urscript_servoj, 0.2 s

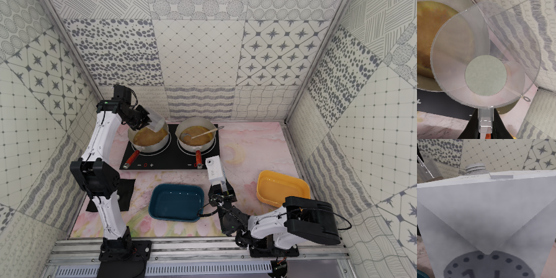R joints 78 80 15 72 69 -21, 212 -81 199, 99 13 3, 12 -96 26, 50. L joints -2 117 127 -67 16 -48, 497 245 262, 52 -30 -80, 50 -66 57, 13. Camera -127 -21 890, 63 -2 -78, -2 -100 1
servoj([1.3570, 1.4036, 0.2700, 1.2530, 1.2124, -0.3717]) # right
rq_move(119) # right
servoj([-0.0273, 2.0398, 2.2134, -1.1641, 0.2786, -0.8334]) # left
rq_move(220) # left

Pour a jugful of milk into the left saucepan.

rq_move(238) # right
servoj([-0.1713, 1.8295, 1.9889, -1.1636, -0.0043, -0.7398]) # left
rq_move(255) # left
